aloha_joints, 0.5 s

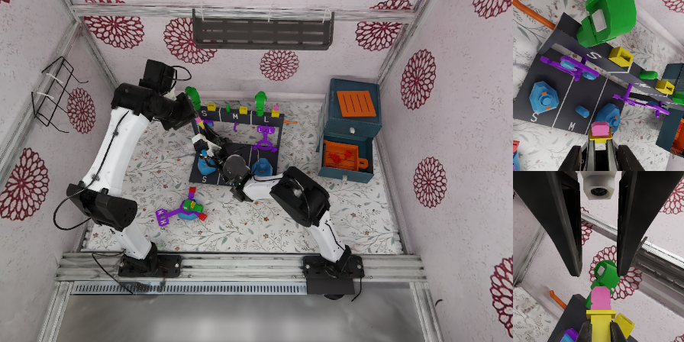R joints 53 123 70 73 21 -37, 387 125 268, 80 51 31, 32 -81 48, 14. L joints -16 101 117 -74 10 -44, 391 159 319, 47 -32 -82, 29 -82 49, 31. Camera -150 -33 972, 48 -1 -88, 0 -100 2
[-0.287, 1.767, 2.046, -1.287, 0.180, -0.770, 0.33, 0.930, 2.154, 1.219, 1.268, 0.367, -0.638, 0.15]

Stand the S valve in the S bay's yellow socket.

[-0.301, 1.790, 1.977, -1.191, 0.169, -0.803, 0.33, 0.930, 2.154, 1.219, 1.268, 0.367, -0.638, 0.00]
